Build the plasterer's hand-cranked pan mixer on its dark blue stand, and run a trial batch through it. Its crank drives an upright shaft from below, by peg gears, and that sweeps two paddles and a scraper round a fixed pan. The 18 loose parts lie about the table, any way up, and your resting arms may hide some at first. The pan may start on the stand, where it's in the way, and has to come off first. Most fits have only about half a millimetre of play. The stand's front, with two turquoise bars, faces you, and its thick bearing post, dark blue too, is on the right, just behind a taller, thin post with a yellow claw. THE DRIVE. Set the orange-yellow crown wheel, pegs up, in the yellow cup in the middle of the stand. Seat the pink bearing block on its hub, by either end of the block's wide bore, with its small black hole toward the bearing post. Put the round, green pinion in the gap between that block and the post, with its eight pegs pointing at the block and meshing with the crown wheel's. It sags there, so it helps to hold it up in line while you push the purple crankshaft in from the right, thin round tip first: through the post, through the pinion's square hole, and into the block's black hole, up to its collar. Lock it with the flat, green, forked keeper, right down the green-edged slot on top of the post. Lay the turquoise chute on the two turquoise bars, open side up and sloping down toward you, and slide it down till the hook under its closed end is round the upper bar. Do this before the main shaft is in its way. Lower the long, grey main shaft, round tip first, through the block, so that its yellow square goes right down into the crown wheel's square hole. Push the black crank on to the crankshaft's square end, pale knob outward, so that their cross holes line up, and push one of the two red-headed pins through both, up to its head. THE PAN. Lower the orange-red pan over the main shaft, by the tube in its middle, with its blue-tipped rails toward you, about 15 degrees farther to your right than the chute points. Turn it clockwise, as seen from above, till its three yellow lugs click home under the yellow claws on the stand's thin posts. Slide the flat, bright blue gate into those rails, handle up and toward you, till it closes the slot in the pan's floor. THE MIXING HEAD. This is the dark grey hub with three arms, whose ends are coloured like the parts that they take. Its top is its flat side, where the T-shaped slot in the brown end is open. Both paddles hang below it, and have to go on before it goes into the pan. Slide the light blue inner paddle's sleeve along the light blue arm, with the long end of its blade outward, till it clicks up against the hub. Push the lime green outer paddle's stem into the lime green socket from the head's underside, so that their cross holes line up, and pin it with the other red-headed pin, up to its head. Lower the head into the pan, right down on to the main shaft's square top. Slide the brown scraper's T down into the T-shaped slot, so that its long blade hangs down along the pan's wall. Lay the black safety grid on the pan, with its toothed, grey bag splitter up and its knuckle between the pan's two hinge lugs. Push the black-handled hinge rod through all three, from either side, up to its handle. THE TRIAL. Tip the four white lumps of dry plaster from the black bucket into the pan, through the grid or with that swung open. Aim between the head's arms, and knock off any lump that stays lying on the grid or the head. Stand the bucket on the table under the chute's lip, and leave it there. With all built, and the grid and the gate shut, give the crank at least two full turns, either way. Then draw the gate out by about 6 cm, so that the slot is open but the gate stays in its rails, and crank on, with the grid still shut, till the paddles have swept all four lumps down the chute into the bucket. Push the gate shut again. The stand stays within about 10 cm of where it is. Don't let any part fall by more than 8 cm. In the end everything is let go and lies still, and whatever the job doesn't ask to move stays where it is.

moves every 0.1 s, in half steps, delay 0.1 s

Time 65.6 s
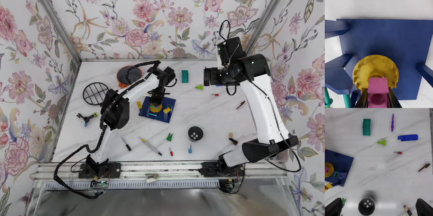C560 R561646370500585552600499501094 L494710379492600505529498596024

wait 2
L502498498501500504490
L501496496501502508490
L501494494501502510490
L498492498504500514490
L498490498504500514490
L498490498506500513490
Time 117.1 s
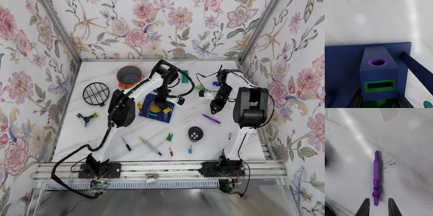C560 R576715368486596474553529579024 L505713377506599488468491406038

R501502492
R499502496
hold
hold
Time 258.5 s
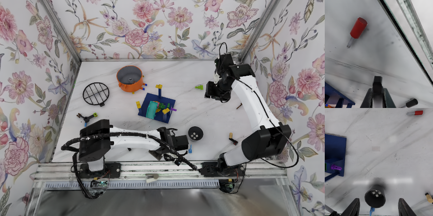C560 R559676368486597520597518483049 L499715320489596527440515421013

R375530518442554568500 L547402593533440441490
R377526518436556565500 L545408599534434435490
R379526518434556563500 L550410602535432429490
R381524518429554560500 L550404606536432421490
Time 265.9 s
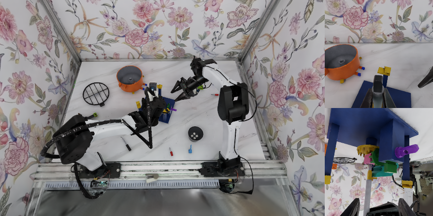C560 R517691381423558476534506406049 L492678379503526596600501496013

L500514502
L500514500
L500512500
L500514502
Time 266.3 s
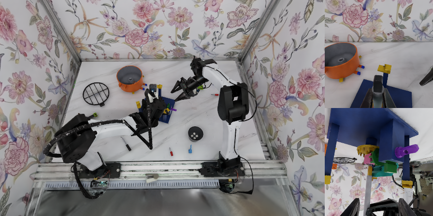C560 R517691381423558476534506406049 L492681379503526596600501496013

L502516502
L502516502
L498516502
L498516502
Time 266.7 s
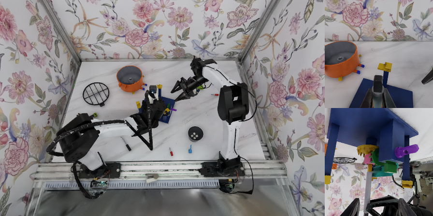C560 R517691381423558476534506406049 L492683380503526597600500497013

L497516504
L499518504498500502490
L501520504
L501518504
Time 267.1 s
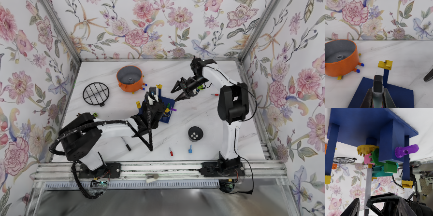C560 R517691381423558476534506406049 L492685380503526597600500497013

L499518504
L498518502
L500518502
L500520502
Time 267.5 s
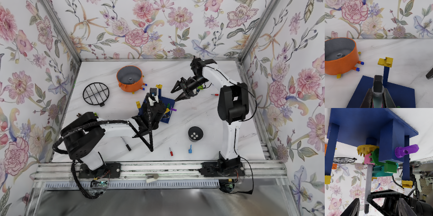C560 R517691381423558476534506406049 L492688380503526597600501497013

L500522502
L500522502
L502528502496504503490
L500500500500500500490
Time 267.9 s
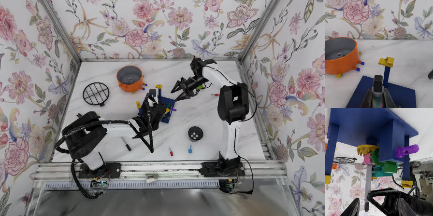C560 R517691381423558476534506406049 L492688380502524597600499498013

hold
hold
hold
L498502502500500500514
L500502502500500500509
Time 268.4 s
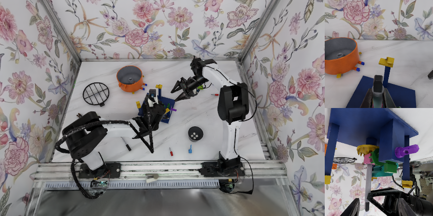C560 R517691381423558476534506406049 L492688380502524597600499498013

L500502500500500500507
hold
hold
hold
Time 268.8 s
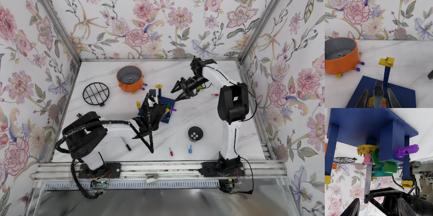C560 R517691381423558476534506406049 L492688380502524597600499498022

hold
L500498488
L499496476
L496494470
L494492473
L491486477
L489482479
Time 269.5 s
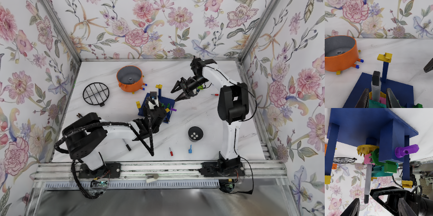C560 R517691381423558476534506406049 L493689377503524597600499498022

L491486475
L490488473
L488488473
L489488477
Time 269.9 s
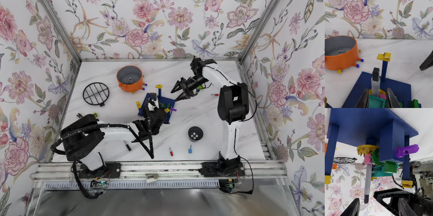C560 R517691381423558476534506406049 L493688374503524597600498498022

L488490485
L489492489
L489494491
L489494491
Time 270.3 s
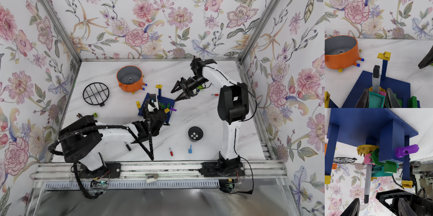C560 R517691381423558476534506406049 L493687372502524597600498498022

L491494493
L493494495
L496496497
hold
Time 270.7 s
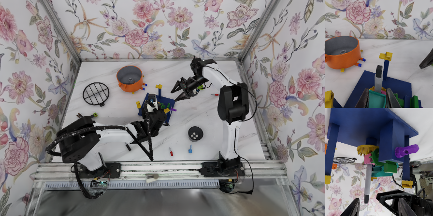C560 R517691381423558476534506406049 L492687372502524597600499499022

hold
hold
hold
hold
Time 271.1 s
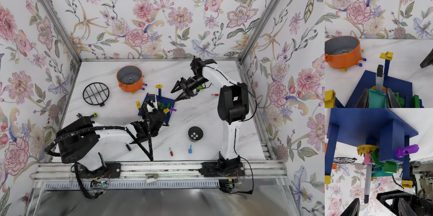C560 R517691381423558476534506406049 L491687372501524597600499499022

R512492500508494503476
R523486503517490504476
R530482498537478505487
R535484493555470505500
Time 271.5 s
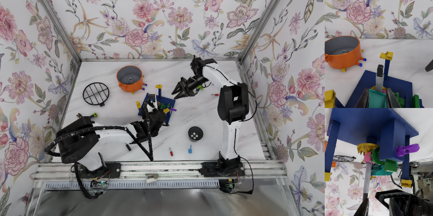C560 R518690381423559475537510408026 L491687372501524597600499499022

R537486489571460505500
R536482483583452505500
R530482484594448506500
R528490486598446505500
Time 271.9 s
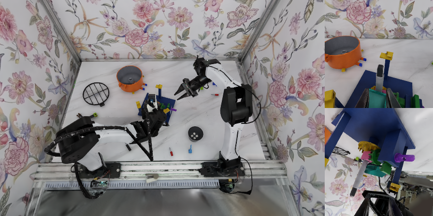C560 R522690379425563478552536423025 L491687372501524597600499499022

R527496488600444505500
R524500495601442503500
R522502497601442501500
R520504497603440499500
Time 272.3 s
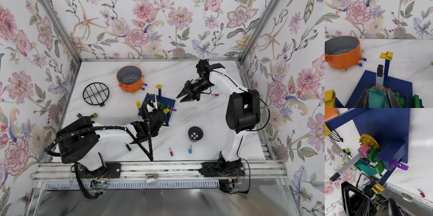C560 R525691374428568486567562459025 L491687372501524597600499499022

R518504498602440497500
R514506498602440497500
R514506500602440495500
R510508501604438492500
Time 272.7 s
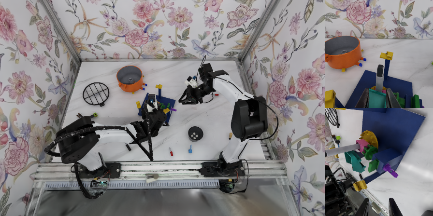C560 R528693371431572496572570507025 L491687372501524597600499499022

R506508501604438490500
R504510501603438488500
R503510504603438486500
R503512506605438484500
